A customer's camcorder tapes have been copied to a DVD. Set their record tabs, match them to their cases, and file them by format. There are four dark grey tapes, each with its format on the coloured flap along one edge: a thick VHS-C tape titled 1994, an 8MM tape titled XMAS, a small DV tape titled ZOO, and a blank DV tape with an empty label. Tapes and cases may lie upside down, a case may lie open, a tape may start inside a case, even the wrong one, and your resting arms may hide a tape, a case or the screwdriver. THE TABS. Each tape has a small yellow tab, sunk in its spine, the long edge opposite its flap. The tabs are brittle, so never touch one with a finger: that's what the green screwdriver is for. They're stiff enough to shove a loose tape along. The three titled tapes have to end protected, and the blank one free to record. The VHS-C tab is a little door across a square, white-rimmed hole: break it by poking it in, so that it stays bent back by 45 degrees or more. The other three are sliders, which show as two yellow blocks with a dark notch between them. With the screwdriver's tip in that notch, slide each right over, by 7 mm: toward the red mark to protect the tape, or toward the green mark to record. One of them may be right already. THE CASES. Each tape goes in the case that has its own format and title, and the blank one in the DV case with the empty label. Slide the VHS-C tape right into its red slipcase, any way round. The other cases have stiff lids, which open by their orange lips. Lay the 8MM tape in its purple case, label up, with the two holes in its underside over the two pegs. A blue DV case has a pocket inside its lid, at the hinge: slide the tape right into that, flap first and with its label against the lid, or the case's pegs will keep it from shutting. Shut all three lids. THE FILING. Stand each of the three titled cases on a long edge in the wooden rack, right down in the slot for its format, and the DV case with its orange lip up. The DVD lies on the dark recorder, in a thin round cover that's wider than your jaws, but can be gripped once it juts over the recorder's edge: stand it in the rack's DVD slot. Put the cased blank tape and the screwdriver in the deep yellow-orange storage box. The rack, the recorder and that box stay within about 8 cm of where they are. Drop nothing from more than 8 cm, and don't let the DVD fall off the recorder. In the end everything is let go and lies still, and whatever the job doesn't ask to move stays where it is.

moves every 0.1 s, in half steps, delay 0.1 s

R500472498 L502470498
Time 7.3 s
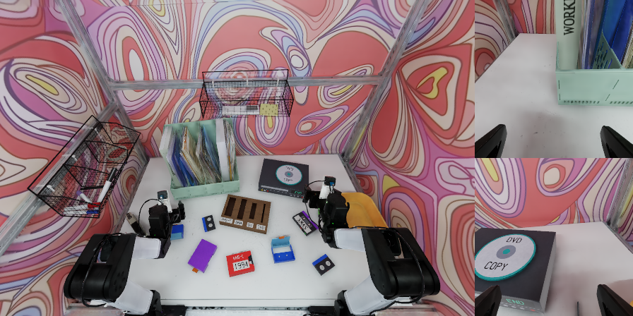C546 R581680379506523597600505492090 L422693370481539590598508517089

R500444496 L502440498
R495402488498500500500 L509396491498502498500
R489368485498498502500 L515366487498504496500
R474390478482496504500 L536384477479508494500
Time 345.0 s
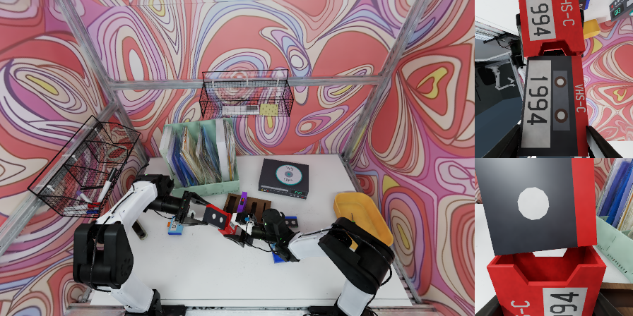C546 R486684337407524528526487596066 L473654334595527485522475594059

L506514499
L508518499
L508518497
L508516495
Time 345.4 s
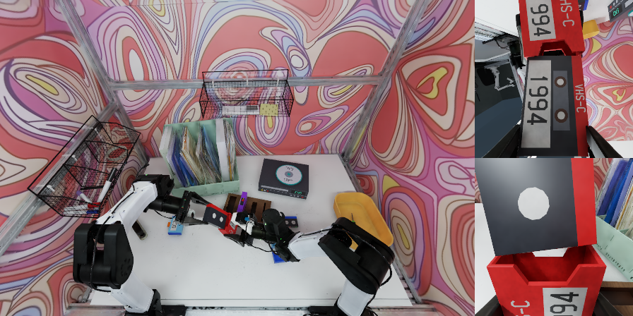C546 R486684337408524529527487595066 L473655335595527485522475594059

R500496498 L508514495
R500494498 L506514495
R500494498 L506512495
R500494498 L506512495
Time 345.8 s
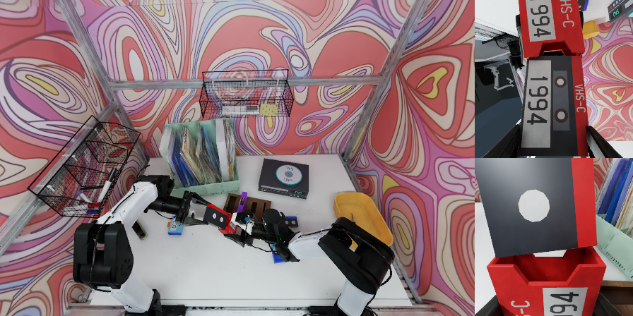C546 R486684337408525529527487595066 L474655335595527485522475594059

R500494498 L506512495
R500496498 L504508496
R500496500 L502506498
R500496500 L500504498
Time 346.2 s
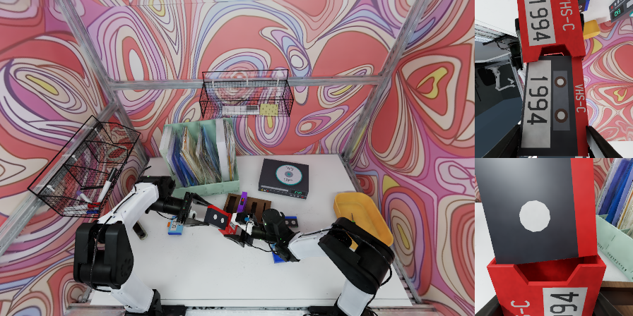C546 R486684337407524529526487596066 L474656335595526485522474594058

R500496500
R500496500
R500496500
hold
hold
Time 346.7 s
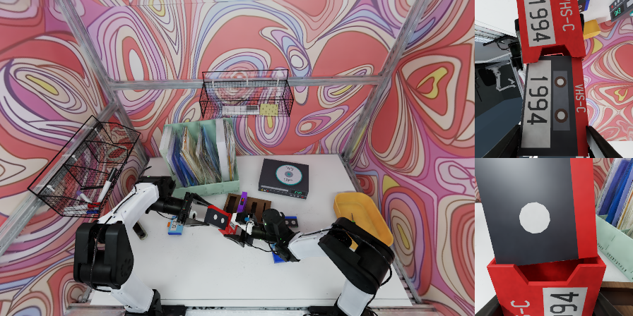C546 R486684337407524529526487596066 L474656335595526484523474594058

hold
hold
hold
L506502499499500508490
L512502499499498516490
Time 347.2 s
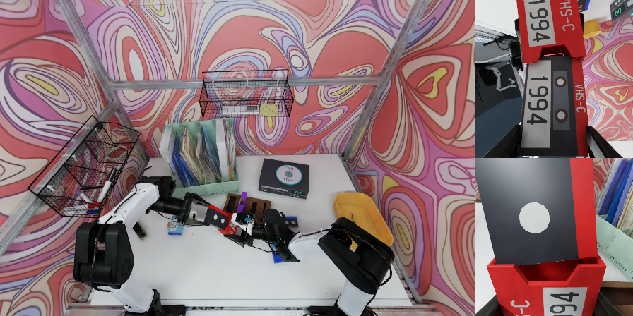C546 R486684337407524529526487596066 L474657335595526484523474594058

L514500499502496522490
R498494502 L516498499506496526490
R496492504 L516496499506494528490
R496492504 L516498501504492526490
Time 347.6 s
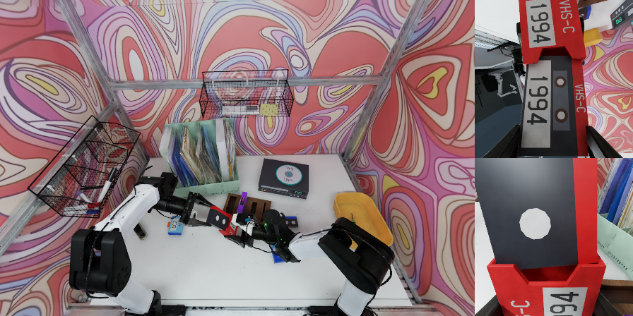C546 R486685337407525529526488596066 L476657334592535485525475594058

R496492502 L516502503500494524490
R496492502 L516502503498494522490
R496492502 L516502505496496520490
R496492502 L514498505496496520490
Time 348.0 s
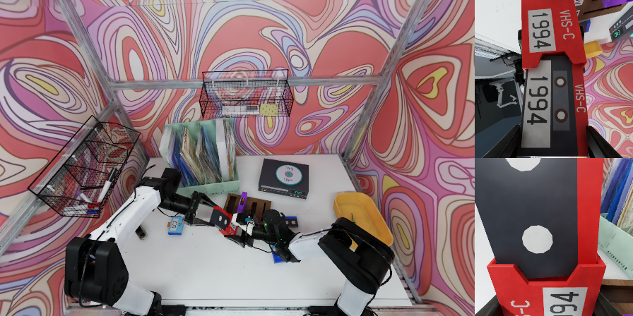C546 R487685337408525529527488596066 L479658334588545486526477594058

R496492502 L512500503497496514490
R496492502 L508506503497496506490
R498494502 L506508501
L506504501
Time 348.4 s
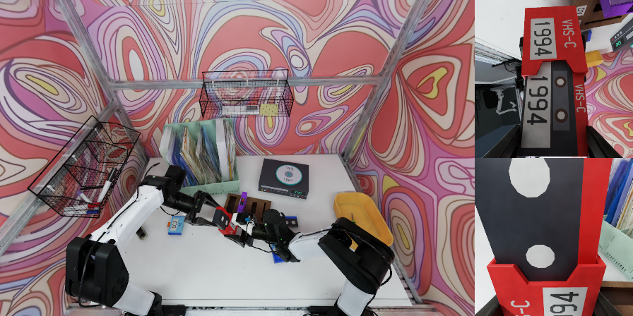C546 R486684337407524529527487596066 L480659335585551487527480594058

L504500500
L504498498
L504496498
L504496498
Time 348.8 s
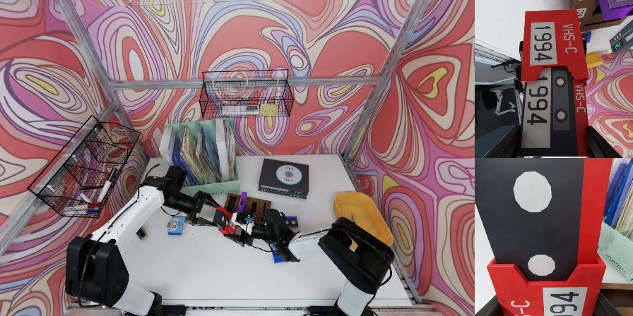C546 R486683337407523529526487596066 L481660335585552487527480594058

L504496498
L502494498
L502494498
R502506500 L502492498
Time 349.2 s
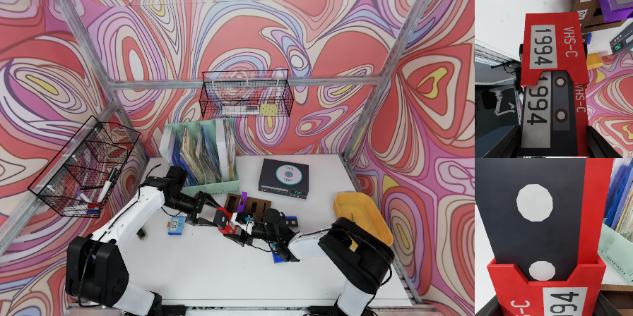C546 R486683337407522528526486596066 L481660335584552487526481595058

R504510498 L502492498
R504510498 L500494498
R504510498 L500494498
R504510500 L500494498
R504510498 L502494498
R504510498 L502494498
R504510498 L502494498
R504510500 L500494498
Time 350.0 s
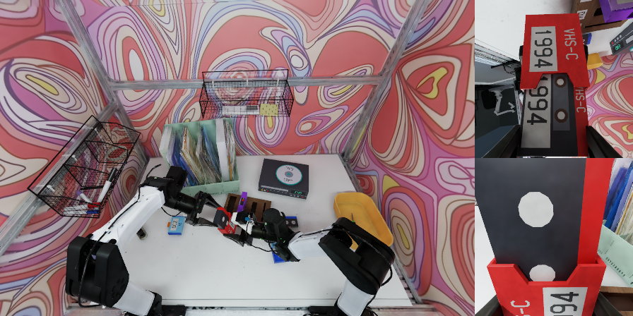C546 R486682337407522528526486596066 L481660335584552487526481595058

R502512500 L500496498
R502510500 L500496498
R502510500 L500496498
R502510500 L500496498
R502510500 L502496498
R502510500 L502496498
R502510500 L500496498
R502510500 L500496500
R502510500 L504510500
R502510500 L508524501
R502510500 L510538503
R502504502 L514546505
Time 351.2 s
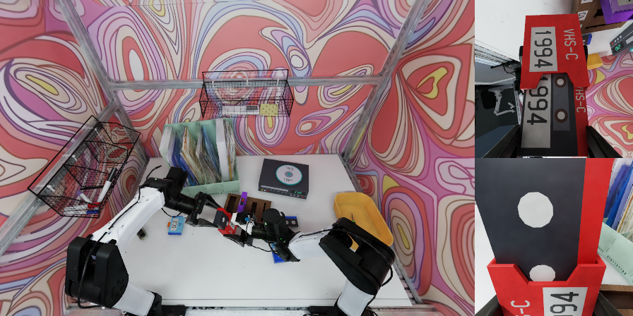C546 R486684336407524528525487596066 L481662335585551487526482595058

R498496504 L513536507
R497486506505502506490 L511526509
R495478508507502507490 L509518509506502503490
R493478509507502507490 L509518509506504503490
